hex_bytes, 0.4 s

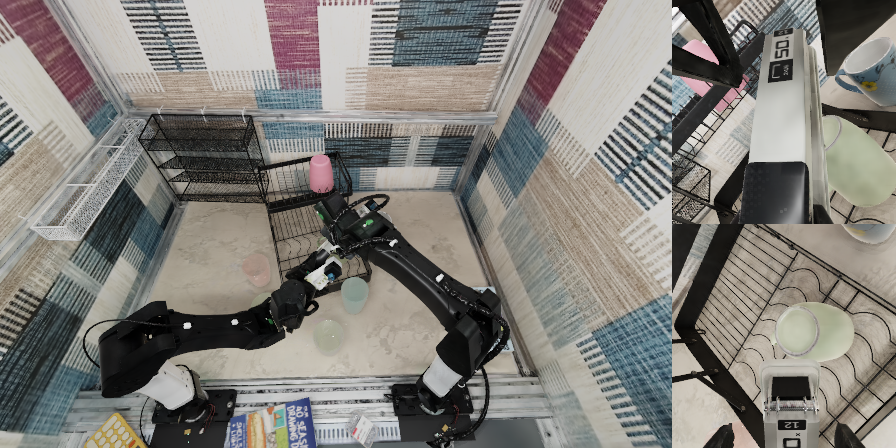R 4 634 469, -12 78 62, 71 50 -50, 52. L -55 679 422, 31 12 94, 68 66 -30, 30. Camera 882, -1 78 63, 100 1 0

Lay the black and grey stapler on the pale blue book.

7FE8027FF8067F1806FFF8008008007F480E7F3FFF
